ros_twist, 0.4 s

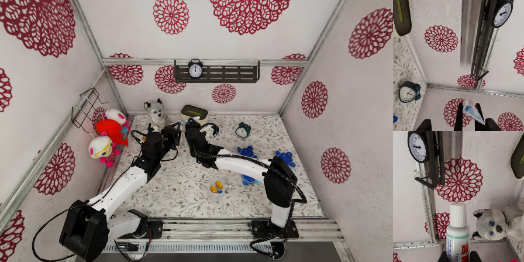R 402 76 309, 98 16 -9, -9 -2 -100, 15. L 367 134 299, 89 -43 -12, 13 -1 99, 45. Camera -130 53 879, 64 0 -77, 0 -100 0

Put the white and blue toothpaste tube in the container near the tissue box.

right_twist: {linear: {x: 0.003, y: -0.002, z: -0.002}, angular: {x: 0.00, y: 0.00, z: -0.01}}
right_gripper: {position: 0.011}
left_twist: {linear: {x: 0.012, y: -0.007, z: -0.003}, angular: {x: 0.00, y: 0.01, z: 0.00}}
left_gripper: {position: 0.045}
